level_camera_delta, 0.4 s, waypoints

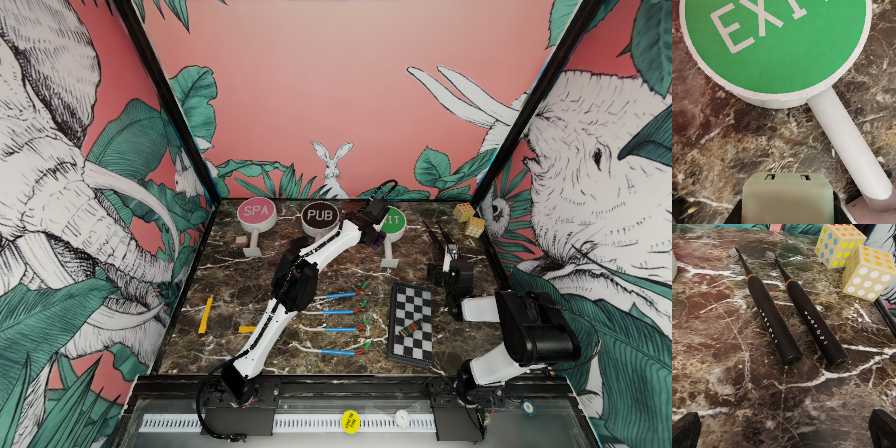R 396 822 494, 22 47 85, 97 -18 -16, 97. L 141 798 585, 28 86 43, 84 0 -54, 41. Camera 892, 1 77 64, 100 -1 0

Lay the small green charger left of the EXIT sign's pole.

R500500500 L501558502501501500459
